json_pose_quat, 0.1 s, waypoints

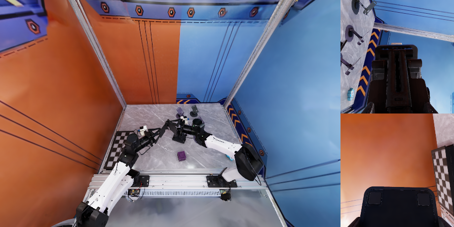R 300 48 261, 32 94 -8, -17 -2 -99, 70. L 243 130 271, 65 -75 -9, 16 3 99, 48. Camera -114 55 885, 64 0 -76, 0 -100 0
{"right": {"position": [0.300, 0.048, 0.261], "rotation": [0.677, -0.713, 0.173, -0.059], "gripper": 0.070}, "left": {"position": [0.243, 0.130, 0.271], "rotation": [0.649, 0.669, 0.307, 0.191], "gripper": 0.048}}

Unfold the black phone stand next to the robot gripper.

{"right": {"position": [0.278, 0.051, 0.270], "rotation": [0.696, -0.714, 0.058, 0.055], "gripper": 0.054}, "left": {"position": [0.204, 0.111, 0.279], "rotation": [0.698, 0.690, 0.180, 0.065], "gripper": 0.032}}
